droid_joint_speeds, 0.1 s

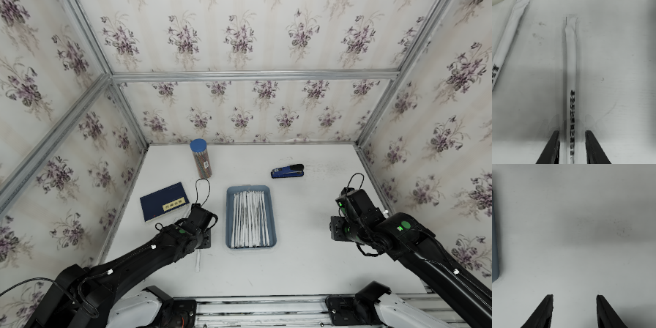R joints 26 56 51 -63 15 29, 204 -245 166, 46 -4 -89, -9 -100 0, 40. L joints -29 72 30 -27 -12 -29, 229 218 34, 41 2 -91, 5 -100 0, 23. Camera -60 51 789, 65 -1 -76, -2 -100 0

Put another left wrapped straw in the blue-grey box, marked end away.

[0.00, 0.00, 0.00, 0.00, 0.00, 0.00, 0.56, -0.02, 0.13, -0.10, 0.23, -0.01, -0.02, 0.74]
